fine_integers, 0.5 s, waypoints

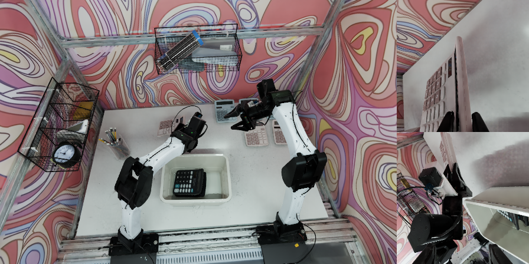R 389 -124 292, 11 81 -58, -48 -47 -74, 47. L 463 89 153, 76 25 -61, -27 -73 -63, 16. Camera -128 24 997, 56 -2 -83, -6 -100 -2
38934,-12396,29181,-21071,6091,1686,4736,46307,8864,15313,-23245,7152,-9851,1640

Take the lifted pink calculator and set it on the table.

38921,-12386,29181,-21062,6096,1701,4700,40148,212,19089,-21290,12644,-13784,0
